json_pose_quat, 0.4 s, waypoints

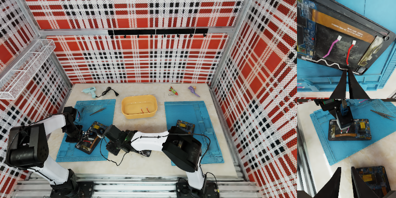R 206 137 83, 27 57 -78, 91 -42 1, 23. L 262 347 28, 3 1 -100, -100 5 -3, 3. Camera -135 -86 873, 65 2 -76, 1 -100 -2
{"right": {"position": [0.206, 0.137, 0.083], "rotation": [0.177, -0.795, -0.508, -0.282], "gripper": 0.023}, "left": {"position": [0.262, 0.347, 0.028], "rotation": [0.017, -0.690, 0.723, -0.005], "gripper": 0.003}}

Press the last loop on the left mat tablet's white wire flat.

{"right": {"rotation": [0.177, -0.794, -0.507, -0.283], "gripper": 0.022}, "left": {"position": [0.262, 0.346, 0.024], "rotation": [0.013, -0.686, 0.727, -0.005], "gripper": 0.004}}
